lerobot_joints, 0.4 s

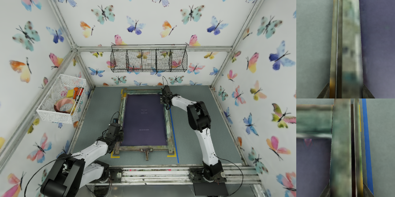R joints 24 139 105 -20 14 18, 558 -104 28, 63 1 -78, 1 -100 0, 38. L joints -19 67 17 -3 -11 -16, 253 253 33, 62 0 -79, 1 -100 0, 40. Camera -112 48 870, 63 0 -78, -1 -100 0
{"right_j1.pos": 23.9, "right_j2.pos": 138.8, "right_j3.pos": 105.0, "right_j4.pos": -20.1, "right_j5.pos": 14.4, "right_j6.pos": 17.8, "right_grip.pos": 41, "left_j1.pos": -18.7, "left_j2.pos": 67.1, "left_j3.pos": 16.7, "left_j4.pos": -3.0, "left_j5.pos": -11.4, "left_j6.pos": -15.8, "left_grip.pos": 42}

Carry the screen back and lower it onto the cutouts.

{"right_j1.pos": 24.7, "right_j2.pos": 138.2, "right_j3.pos": 101.0, "right_j4.pos": -13.7, "right_j5.pos": 16.3, "right_j6.pos": 17.1, "right_grip.pos": 70, "left_j1.pos": -19.1, "left_j2.pos": 66.0, "left_j3.pos": 13.1, "left_j4.pos": 2.6, "left_j5.pos": -12.8, "left_j6.pos": -15.9, "left_grip.pos": 70}
